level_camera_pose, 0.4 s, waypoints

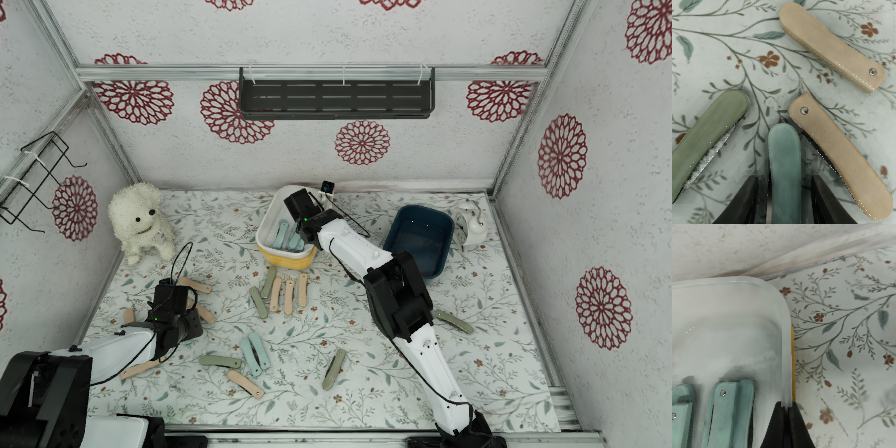R -42 799 675, 9 69 72, 96 13 -24, 6. L -380 878 413, -19 84 51, 94 1 33, 37. Camera 893, 0 77 64, 100 0 0
R490700419509569572596513476006 L405719353481584551594501533037

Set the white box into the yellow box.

R490700418509570571596512476000 L405720353482584551595501532038
